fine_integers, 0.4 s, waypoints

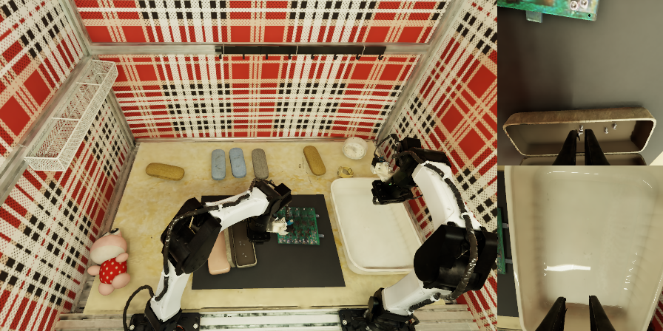R 314 -361 174, 16 2 -99, 9 -100 0, 20. L 248 40 53, -3 11 -99, -100 -8 3, 9. Camera -128 80 895, 64 -3 -77, -2 -100 1
31375,-36086,17436,-31193,-1432,-2484,1954,24779,4020,5335,-22669,20880,1513,918

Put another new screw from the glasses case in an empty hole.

31378,-36029,17469,-31240,-1399,-2399,1992,24884,5966,5752,-21711,21671,1266,872
